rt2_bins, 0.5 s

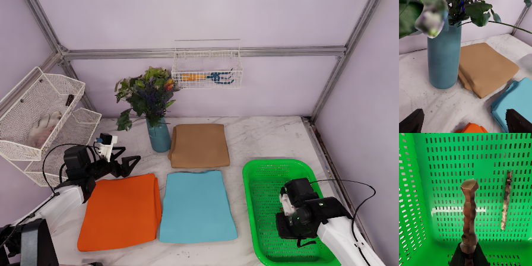R 162 -272 90, 12 3 -99, 0 -100 -3, 7. L 394 267 180, 74 -60 -31, -56 -80 20, 89. Camera -51 -23 807, 66 4 -75, 2 -100 -3

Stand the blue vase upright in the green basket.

0 124 127 90 128 140 128 255 170 121 98 128 102 132 0
